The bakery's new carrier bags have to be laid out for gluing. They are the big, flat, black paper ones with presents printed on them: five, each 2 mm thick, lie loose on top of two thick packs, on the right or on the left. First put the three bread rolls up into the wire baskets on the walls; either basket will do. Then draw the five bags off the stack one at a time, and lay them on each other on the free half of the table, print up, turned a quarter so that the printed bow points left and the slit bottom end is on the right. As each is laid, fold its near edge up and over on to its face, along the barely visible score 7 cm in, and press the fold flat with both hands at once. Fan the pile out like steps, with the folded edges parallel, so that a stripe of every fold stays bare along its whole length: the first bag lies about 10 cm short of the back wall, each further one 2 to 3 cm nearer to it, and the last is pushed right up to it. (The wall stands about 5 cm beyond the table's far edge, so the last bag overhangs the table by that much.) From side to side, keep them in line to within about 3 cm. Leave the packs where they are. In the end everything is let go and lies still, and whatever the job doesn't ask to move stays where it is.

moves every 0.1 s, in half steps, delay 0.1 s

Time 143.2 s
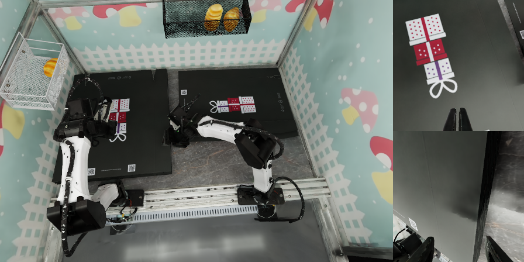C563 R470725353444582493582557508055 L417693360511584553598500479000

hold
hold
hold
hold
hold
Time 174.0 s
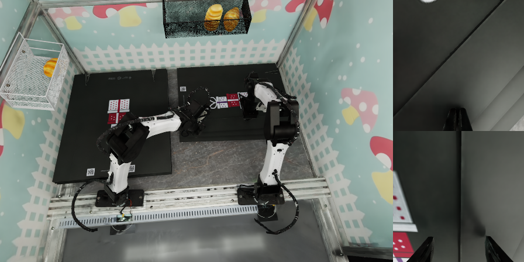C563 R565734398498600503508503400055 L506736381531589533572501431000

R502520498 L513510509504504494500
R502520496 L510516507
R504520496 L506520502
R504518494 L504522500
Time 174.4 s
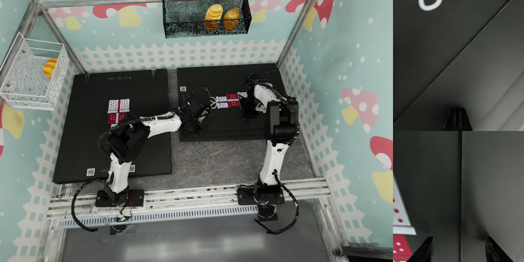C563 R565735398498600504508504400055 L507736383534587536572500431000

R504516496 L502522498
R502514496 L500522496
R502512496 L498522494
R502512496 L496522494496502504500
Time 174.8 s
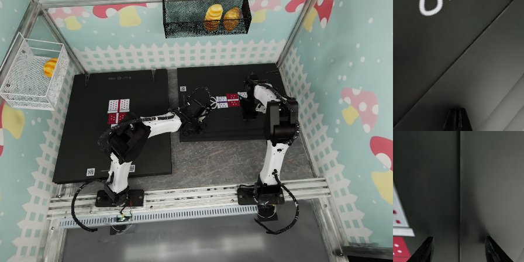C563 R565736398498600504508504400055 L508736384535586537572500431000

R502514496 L496522494496502504500
R502512496 L497522492496502504500
R502512496 L495522492494502504500
R504510496 L493522490494502504500
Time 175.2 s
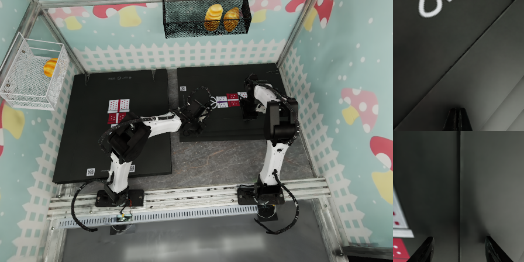C563 R565736398498600504508504400055 L509736384536586537572501430000

R504510496 L493520490494502506500
R502510496 L493520490494500506500
R502510496 L491520487494500506500
R502510496 L491520489494500506500
R504510496 L491520487494500506500
R502492498500500500500 L491520487494500506500
R502474500 L491520487494500506500
R502446500 L491520487494500506500
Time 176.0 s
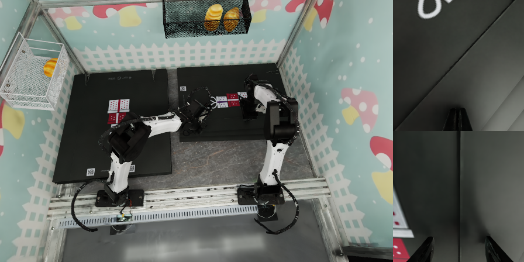C563 R565736398498600504508504400055 L509736384536585537571500430000

R500420502 L491520487494500506500
R496398502 L494498494496500504500
R492386497506496502500 L498476500500500500500
R469400480508484504500 L500454500
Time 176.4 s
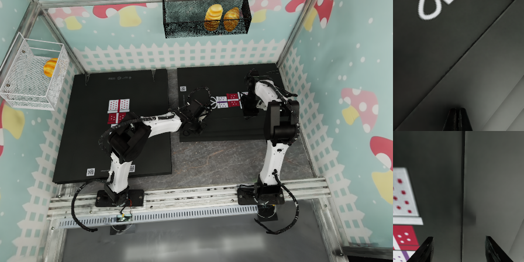C563 R565730399498600503508503400055 L509736384537585537571500430000

R444412466511472509500 L498432500
R436428466513470511500 L498424500
R424448459513464513500 L502402504
R424462461513462513500 L507380510506498494500
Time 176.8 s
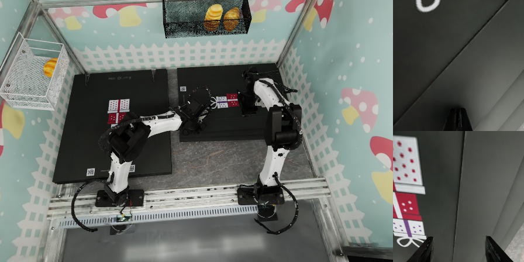C563 R558721395495600505519506402055 L507736383533588533571500430000

R436468470513466513500 L513372515511498491500
R431464478517466513500 L499354512513496487500
R431460482521466515500 L482346505515494487500
R431460480521466515500 L470344502515492487500
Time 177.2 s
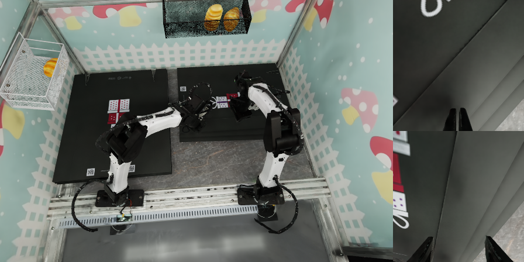C563 R549721388490599505534508406055 L506729382531590531571500430000

R427460479521464515500 L452358501515488487500
R427462483521466515500 L436382496515484489500
R427464481519464515500 L421404489513482491500
R447464489517474513500 L439428488510486493500
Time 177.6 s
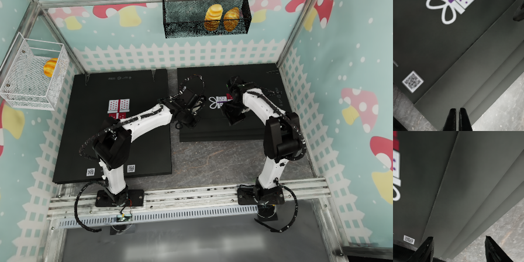C563 R539721383483598507549514414055 L499717381532588535574499433000

R447462489517474515500 L439434490510484493500
R443462486519472515500 L435432490512482493500
R433462480519468517500 L417430487512480493500
R443462486517474515500 L440426494515482491500
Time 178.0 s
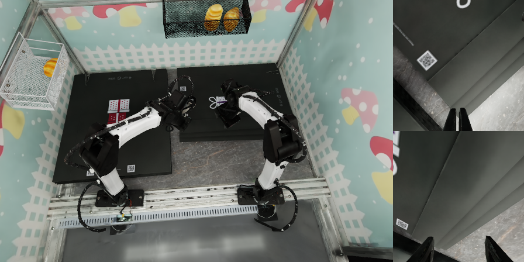C563 R531720379479597507559519421055 L488715377529589535578499437000

R443462488517474517500 L440428494515482491500
R441462486519472517500 L437434490512482493500
R431462480519468517500 L417440485512480495500
R441460484517474515500 L436438492512484493500
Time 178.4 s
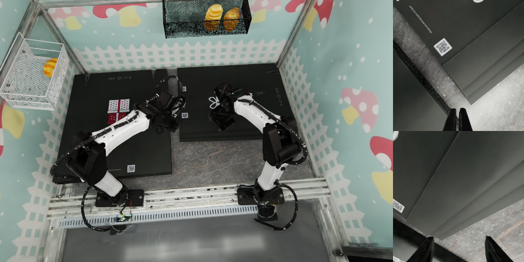C563 R523720376473596507567524430055 L477711375528588538582499443000

R441458486519472517500 L437438490512484493500
R439460486519472519500 L433442488512484495500
R431460480519468519500 L415444481512482497500
R441460486517474517500 L439446484512488497500
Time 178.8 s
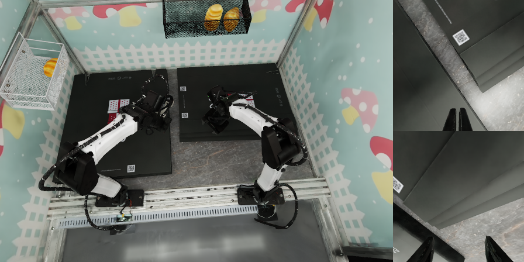C563 R516720372469595506575529440055 L466708373524588541587499450000

R439460486517472519500 L441446484512490497500
R439460484517470519500 L435450482512488497500
R429460479519466521500 L415450477510484497500
R441462482517472519500 L439450480512490497500
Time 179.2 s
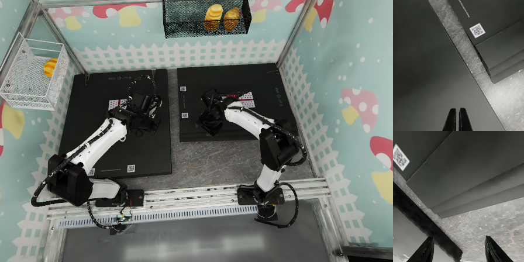C563 R508719368464593505580534451055 L455706371521588543590500457000

R439464482517472519500 L443450480512492497500
R437464482517472519500 L439456476510492497500
R425462479517468521500 L422456473508488497500
R437464484515472519500 L443456478510492497500
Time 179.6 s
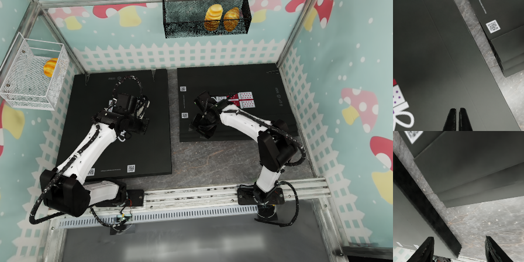C563 R500719364459591504584539463055 L444703368518587546593500464000

R437466486513472519500 L447456477510494497500
R433468486515470519500 L442458474510494499500
R419468483515466521500 L424456471510490499500
R431466490515472519500 L447460475510496499500
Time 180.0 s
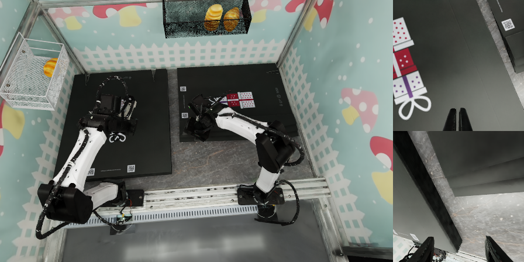C563 R493719360455590500587543475055 L433700366515587547596499472000

R426462491515472521500 L451460475510498499500
R424462491515470521500 L446460475510498499500
R415462487517466523500 L430454473512492499500
R429466487515472521500 L453452479514496501500
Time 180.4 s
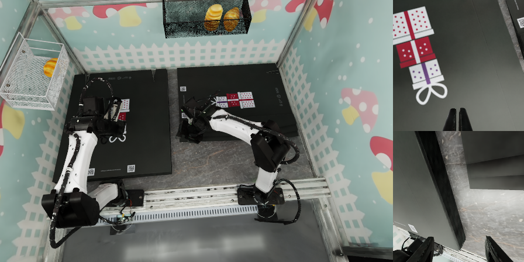C563 R485718356452588497587547488055 L421699362512588547598498479000

R433478488513474521500 L487452487516504501500
R434486494513476521500 L506452496516508501500
R432492494513476521500 L508452501516506501500
R440486496511480519500 L506452502518504503500
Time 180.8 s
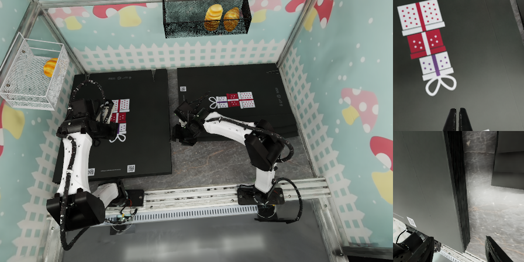C563 R479721353450586494587550499055 L417699360512588546598497480000

R450482503511486519500 L504452504518504503500
R459482509509490519500 L504452506518502503500
R463486510509492517500 L504456506516502501500
R468492506507494514500 L502472504510502501500
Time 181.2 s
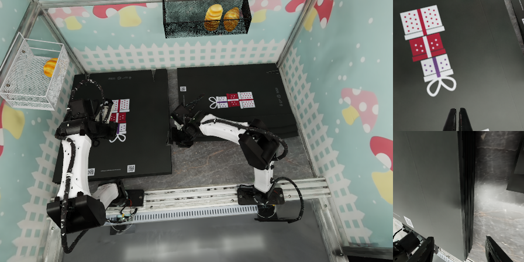C563 R475724352448585492585552503055 L417696360512586550598499479000

R472494504505494512500 L502490500
R474496502505494512500
R476500500505494512500
R478498501505494510500
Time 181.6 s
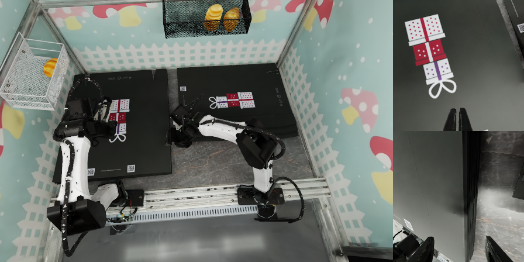C563 R473726353447585493585553504055 L417693360512584552598499478000

R478492501503494510500
R478484503503494510500
R478482503505496512500
R478478503505496512500
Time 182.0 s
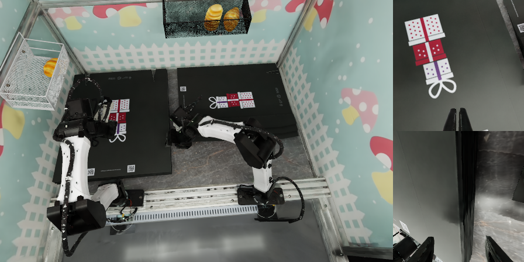C563 R473728353448585493585553505055 L417693360512584552598499478000

R480478503505496512500
R482480501503496510500
R488482501502496506500
R492486499502498504500
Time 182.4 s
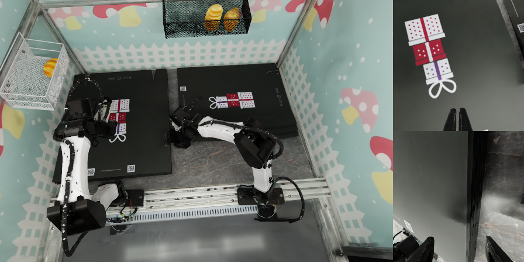C563 R472727353445583493583555506055 L417693360512584552598499478000

R494488502
R494488502
R496488504
R496488504
R498490504
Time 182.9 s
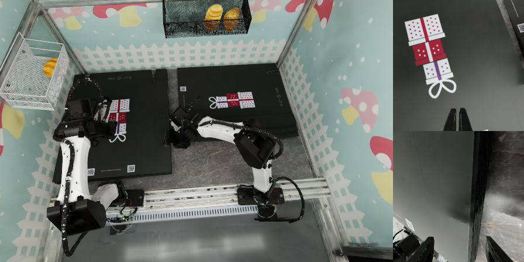C563 R471726352444583493582556507055 L417693360512584552598499478000

R500494502
R500496502
R502496502
R502496502
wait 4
R500512500
R500526500
R500540500
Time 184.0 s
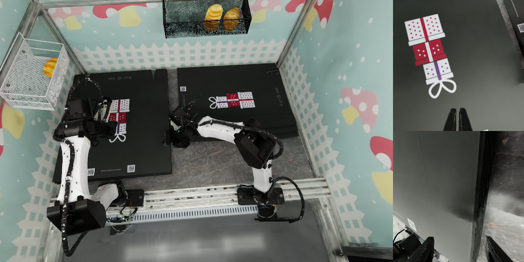C563 R470726353444582493582557507055 L417693360512584552598499478000

R502556498
R506568496
R506572496499500492500
R510596495497500486500
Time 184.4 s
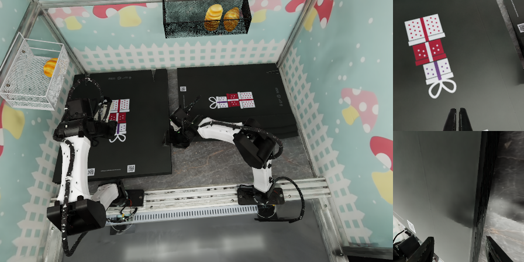C563 R470728353442581495581559508055 L417693360512585552598499478000

R518616493497500480500
R521608489497500480500
R533584486499500482500
R549570479497502482500
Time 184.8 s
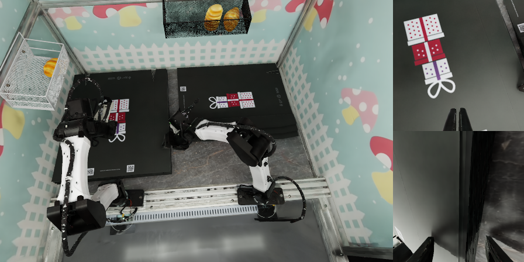C563 R469734354442582494581558509055 L417693360512585552598499478000

R564570474495502480500
R578570469494502476500
R588568464492502471500
R593568460490502469500
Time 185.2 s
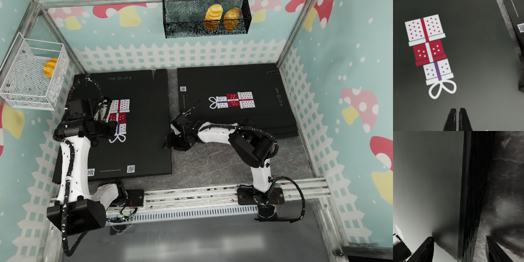C563 R470734353440580497579560512055 L417693360512585552598499478000

R595568462490504469500
R596566464488504469500
R596562470488504471500
R596560478488504471500
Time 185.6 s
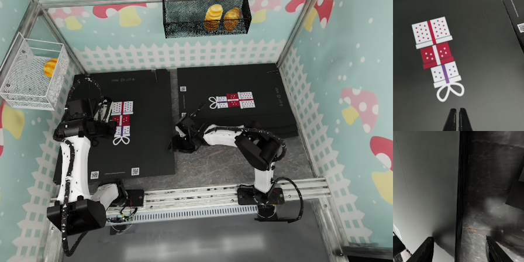C563 R477734350441581497580559513055 L417693360512585552598499478000

R593554482488504471500
R593550482488504471500
R579518479488504473500
R564486478489504477500
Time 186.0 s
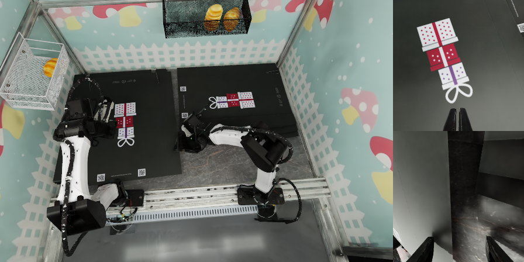C563 R484734350443582497582557512055 L417693360512585552598499478000

R549460479491502483500
R533440488495502492500
R522432505496502500500
R519434511494502502500
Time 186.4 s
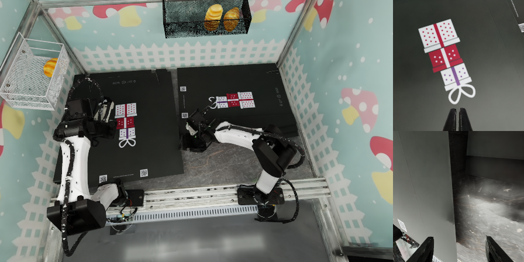C563 R489725349446584496584554510055 L417693360512585552598499478000

R514464535491500509500
R505488554489498515500
R498506566489496519500
R489520571487494521500
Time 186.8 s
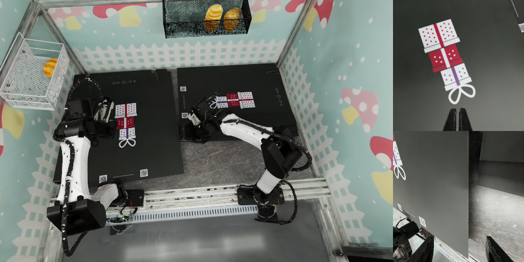C563 R490716357440580497579560508055 L417693360512585552598499478000

R483526571488492525500
R479522573490492527500
R477516577492492530500
R473512580494492532500
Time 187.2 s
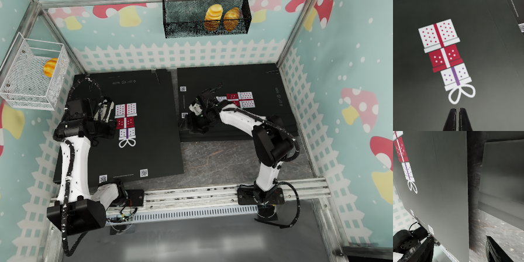C563 R489717370431572494572569506055 L417693360512585552598499478000

R475514579494492532500
R477516577492492532500
R479518579490492533500
R479518577490492531500
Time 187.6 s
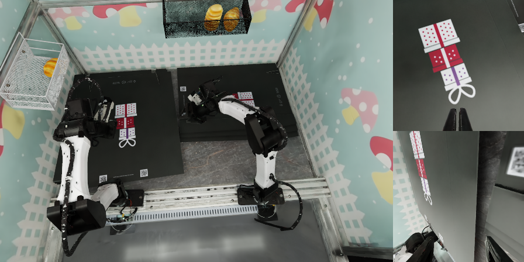C563 R486716384421561493561579506055 L417693360512585552598499478000

R481520577490492533500
R481524571490492531500
R482524563490492529500
R487526545491494523500
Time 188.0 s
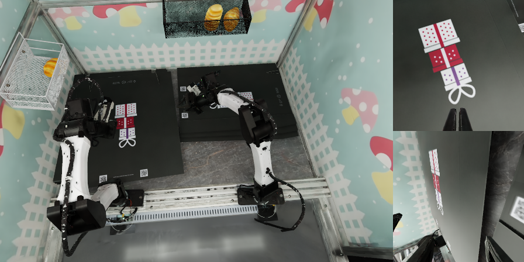C563 R483717398413549492548587507055 L417693360512585552598499478000

R488536527489496517500
R489546515489496513500
R487552513489496509500
R491550509490498507500
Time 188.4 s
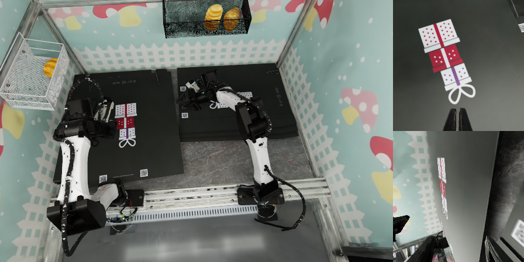C563 R481718404410542490541591507055 L417693360512585552598499478000

R494548504490498505500
R496544500490498503500
R496548498490498503500
R496556496488498501500
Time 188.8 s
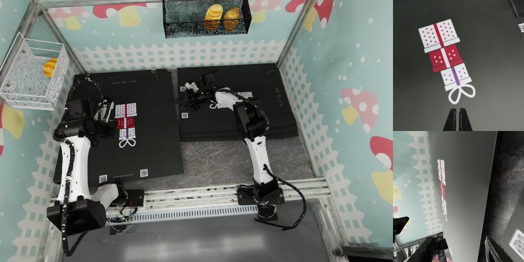C563 R480720405409540490539592508055 L417693360512585552598499478000

R496558494488498501500
R497558492488498499500
R499552492488500499500
R501548492488500499500
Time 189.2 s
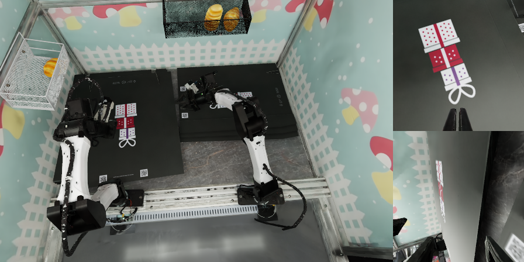C563 R480722406409539490539592508055 L417693360512584552598499478000

R501548492488500499500
R503548490488498499500
R503550488486498499500
R503550488486498499500
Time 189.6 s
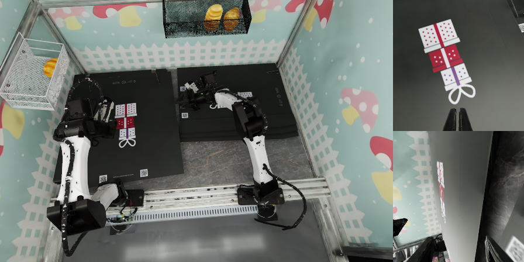C563 R480722406408539491538592508055 L417693360512584552598499478000

R503546488486500497500
R503530490490500499500
R500510494
R498496500
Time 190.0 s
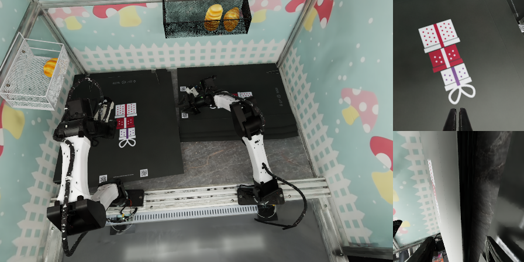C563 R480729404409539488539592502055 L417693360512584552598499478000

R498494502
R500496500
hold
hold
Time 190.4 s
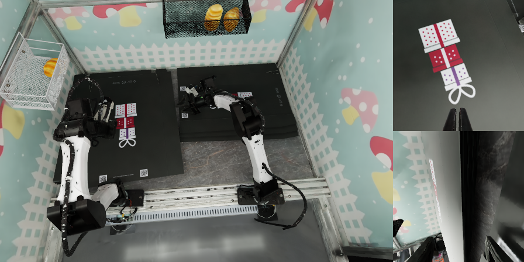C563 R480728405408538488538592503055 L417693360512584552598499478000

R488498501500496498500
R476498504500494498500
R466498504500494498500
R462500496
R469504490
